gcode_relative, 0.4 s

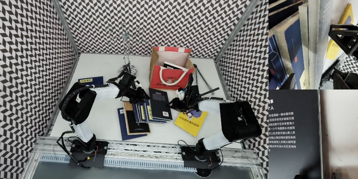R 275 -160 26, 27 59 -76, 2 -79 -61, 32. L 275 2 92, 4 -78 -63, 11 -62 78, 40. Camera -170 45 867, 55 3 -83, 6 -100 0

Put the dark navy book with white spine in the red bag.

T1 G91 G1 X0.2 Y-0.4 Z0.0 A0.1 B-0.3 C-0.2 S32.0
T2 G91 G1 X0.0 Y0.0 Z0.0 A0.0 B0.0 C0.0 S39.3
